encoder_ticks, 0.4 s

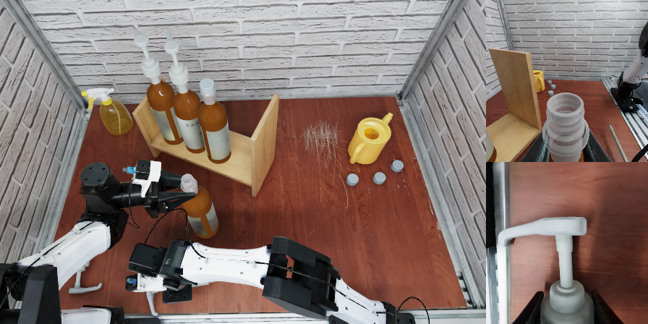R joints 76 131 102 -48 -4 -20, 109 173 25, -3 23 -97, 99 11 0, 44. L joints -5 81 33 48 80 0, 275 113 249, 8 -100 0, -100 -8 1, 29. Camera -49 -22 892, 52 2 -86, -2 -100 -3
2912,3538,3207,1502,1998,1815,44,1993,2968,2424,2590,2961,2047,29

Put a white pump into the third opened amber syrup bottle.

2864,3353,3112,1513,1951,1806,0,1993,2968,2424,2590,2961,2047,0
